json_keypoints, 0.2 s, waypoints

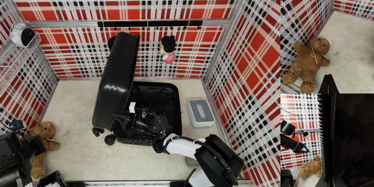R 231 37 325, 23 93 29, 97 -23 -5, 8. L 150 372 260, 71 33 -62, 42 -91 0, 0. Camera -122 -67 885, 64 0 -77, -1 -100 -1
{"right": {"points": [203.1, -74.0, 289.6, 217.4, 40.5, 325.5, 244.8, 34.0, 324.0]}, "left": {"points": [64.7, 333.0, 334.2, 154.4, 363.2, 259.8, 146.1, 381.4, 259.8]}}

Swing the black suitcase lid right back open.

{"right": {"points": [212.9, -43.0, 301.5, 215.2, 74.0, 330.6, 237.1, 71.5, 330.4]}, "left": {"points": [64.8, 333.1, 334.6, 154.6, 363.4, 260.3, 146.3, 381.6, 260.4]}}
